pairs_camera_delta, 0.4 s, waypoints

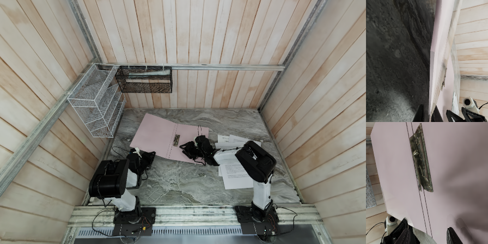R -2 169 935, -75 -1 66, 41 78 47, 39. L -182 197 923, 40 -38 83, 35 -78 -53, 9. Camera 876, 1 -65 -76

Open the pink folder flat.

R: position x=-7 y=-15 z=-5 rotation rx=+3.0 ry=-0.9 rz=+1.5 grip=+1 | L: position x=+3 y=+24 z=+7 rotation rx=-4.5 ry=+0.0 rz=+2.3 grip=-5
